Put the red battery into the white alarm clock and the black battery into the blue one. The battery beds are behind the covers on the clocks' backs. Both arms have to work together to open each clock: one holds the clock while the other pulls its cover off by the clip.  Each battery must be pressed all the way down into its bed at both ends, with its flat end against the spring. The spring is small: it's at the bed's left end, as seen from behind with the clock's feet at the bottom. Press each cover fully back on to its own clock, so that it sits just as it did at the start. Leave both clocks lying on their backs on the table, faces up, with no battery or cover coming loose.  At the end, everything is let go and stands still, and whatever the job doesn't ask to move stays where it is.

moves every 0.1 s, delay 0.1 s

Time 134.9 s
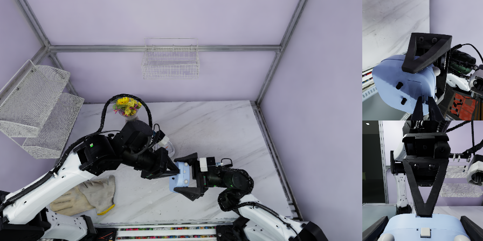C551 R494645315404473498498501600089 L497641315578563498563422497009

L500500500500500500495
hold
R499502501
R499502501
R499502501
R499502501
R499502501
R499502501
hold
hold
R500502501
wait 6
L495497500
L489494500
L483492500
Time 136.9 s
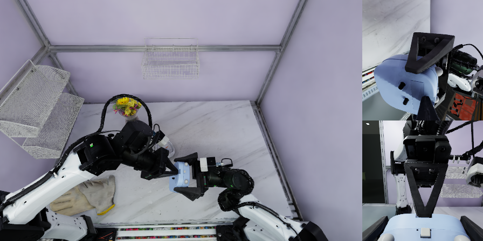C551 R494644315404472498498500600089 L496642315577563498563423497001

L478490499
L473504502502503505500
R500501498 L469518506504506511500
R500501497 L472527507504507514500
R500500497 L475540506503508518500
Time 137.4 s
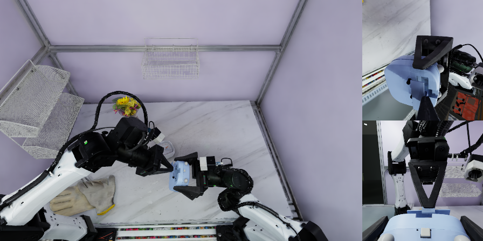C551 R494645316404472500500502600089 L492642318577564498564423492001

R500500497 L478549505501508520500
R500499497 L477556506501508521500
R500499497 L478548504500505518500
R500499498 L475550504500504519500
R500499498 L473551505501504520500
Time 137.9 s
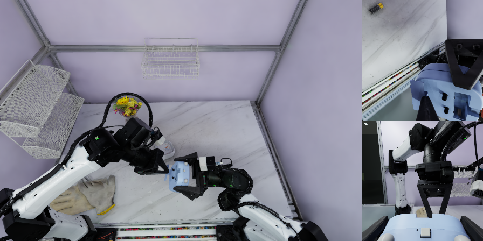C551 R494645316404473500499502600089 L488654321567574495572433482001

L469557507502505522500
L472549505500504520500
L470548504500504520500
L468548503501505520500
L464555503501505523500
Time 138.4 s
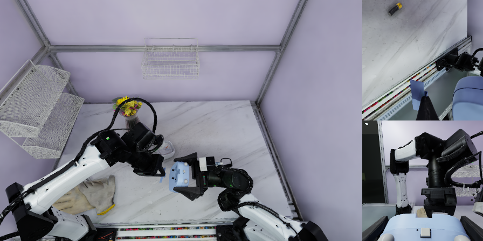C551 R494645316404473499498502600089 L483667324555583495579445473001

L469545502500504519500
L469544502501504519500
L467545503502505519500
L463551503502505522500
L467542502501504519500
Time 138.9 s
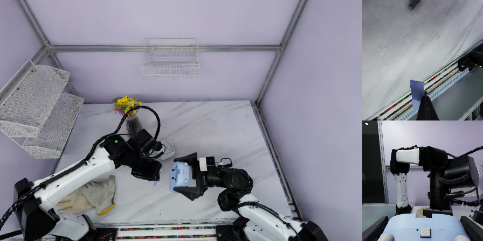C551 R494645316404473499498501600089 L477681326541591495585460465001

L468542502501504519500
L467544501502505520500
L464551500501505522500
L468542499500504520500
L470542499501504519500
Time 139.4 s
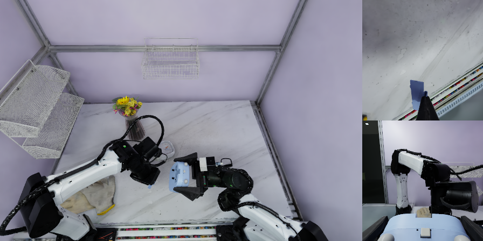C551 R494645315404473499498501600089 L471695327526596497587475458001

L472541499502505519500
L471544497501505520500
L473539494500504519500
L477532494499503516500
L478526494499502513500
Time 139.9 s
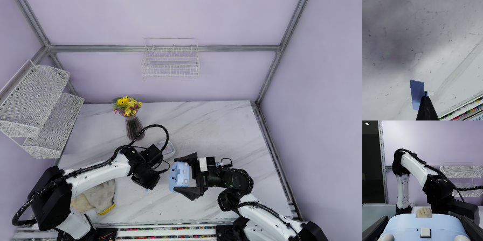C551 R494645315404473499498501600089 L467708329514599500587488453001

L479525493498502512500
L478523491498501512500
L479521490497501512500
L479516490497501511500
L479516489496500511500
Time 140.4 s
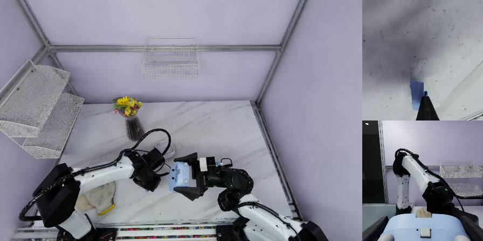C551 R494645315404473499498501600089 L467714330511599502587491451001

L478517489496500511500
L477519488496500511500
L477519487495500511500
L477515488495500511500
L478512488496500510500
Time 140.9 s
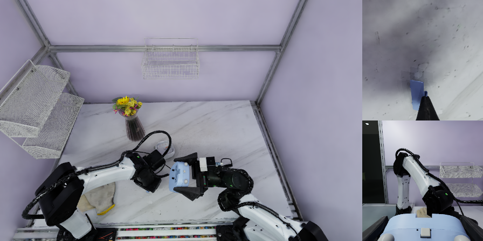C551 R494645315404473499498501600089 L467717330511599503587492451001

L478510488496500510500
L477509488495500510500
L477508488495500511500
L478508487495500511500
L479508488495500510500
